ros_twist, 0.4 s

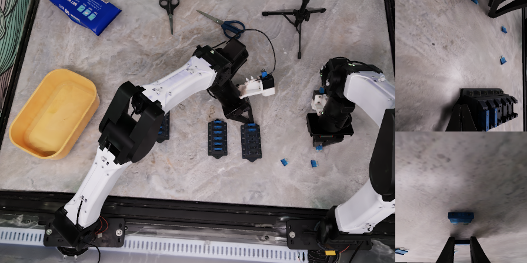R 236 -305 14, -29 -1 -96, 1 -100 0, 17. L 296 -120 19, -42 -58 -70, -81 -11 57, 0. Camera -2 -5 845, 31 3 -95, 1 -100 -3

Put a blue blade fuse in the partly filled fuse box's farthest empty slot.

right_twist: {linear: {x: -0.001, y: 0.010, z: 0.042}, angular: {x: 0.01, y: -0.25, z: 0.00}}
right_gripper: {position: 0.002}
left_twist: {linear: {x: 0.000, y: 0.000, z: 0.001}, angular: {x: 0.00, y: 0.00, z: 0.00}}
left_gripper: {position: 0.000}
